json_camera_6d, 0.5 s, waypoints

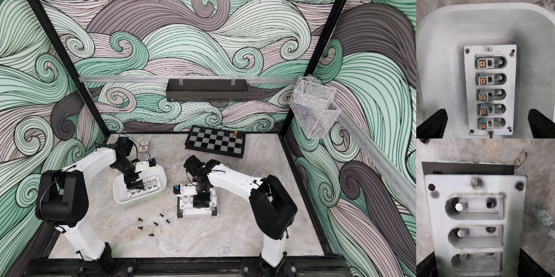R -44 262 814, -21 63 75, -6 -77 63, 80. L -323 194 875, 23 60 76, 36 68 -64, 91. Camera 854, 1 -69 -72
{"right": {"position": [-0.044, 0.262, 0.814], "rotation": [-0.976, -0.090, -0.200, -0.059, -0.770, 0.635], "gripper": 0.080}, "left": {"position": [-0.323, 0.194, 0.875], "rotation": [0.905, -0.420, 0.065, 0.360, 0.677, -0.642], "gripper": 0.091}}

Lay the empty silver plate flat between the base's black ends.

{"right": {"position": [-0.043, 0.274, 0.823], "rotation": [-0.977, -0.090, -0.191, -0.054, -0.768, 0.638], "gripper": 0.060}, "left": {"position": [-0.323, 0.194, 0.875], "rotation": [0.905, -0.420, 0.065, 0.360, 0.677, -0.642], "gripper": 0.091}}
